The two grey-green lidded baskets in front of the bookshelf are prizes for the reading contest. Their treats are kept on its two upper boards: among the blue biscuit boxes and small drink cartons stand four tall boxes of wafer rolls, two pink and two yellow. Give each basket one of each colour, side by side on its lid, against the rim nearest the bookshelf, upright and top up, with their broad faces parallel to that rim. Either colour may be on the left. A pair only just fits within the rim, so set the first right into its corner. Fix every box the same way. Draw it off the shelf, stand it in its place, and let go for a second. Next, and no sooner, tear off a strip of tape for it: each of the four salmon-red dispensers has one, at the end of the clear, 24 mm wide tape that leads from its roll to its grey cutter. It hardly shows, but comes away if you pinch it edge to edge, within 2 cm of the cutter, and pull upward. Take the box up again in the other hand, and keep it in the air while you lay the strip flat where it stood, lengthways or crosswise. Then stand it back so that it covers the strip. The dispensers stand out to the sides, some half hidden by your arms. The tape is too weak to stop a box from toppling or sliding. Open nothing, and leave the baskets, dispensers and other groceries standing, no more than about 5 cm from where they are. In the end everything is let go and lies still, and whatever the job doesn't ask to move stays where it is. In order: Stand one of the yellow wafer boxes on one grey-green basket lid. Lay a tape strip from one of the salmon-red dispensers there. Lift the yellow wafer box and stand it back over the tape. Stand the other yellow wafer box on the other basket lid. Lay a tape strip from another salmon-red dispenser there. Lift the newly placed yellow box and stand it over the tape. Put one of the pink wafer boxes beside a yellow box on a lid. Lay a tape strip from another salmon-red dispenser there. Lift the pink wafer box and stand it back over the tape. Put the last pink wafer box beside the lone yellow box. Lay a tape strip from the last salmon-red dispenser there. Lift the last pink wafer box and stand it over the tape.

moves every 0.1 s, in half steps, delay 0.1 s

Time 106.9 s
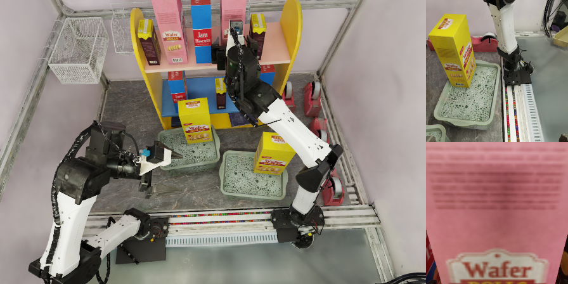C562 R513625406497502600600500503086 L479649303591541505503504400087

R494490526
R493492525
R495492524
R496494518
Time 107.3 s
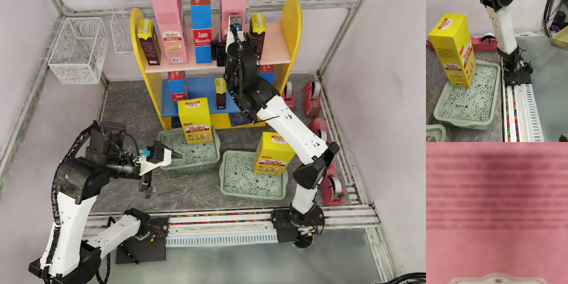C562 R513624410497501600600501503086 L479649303591541505503504400087

R495496514
R495496511499496496500
R497496510
R497500510499496496500
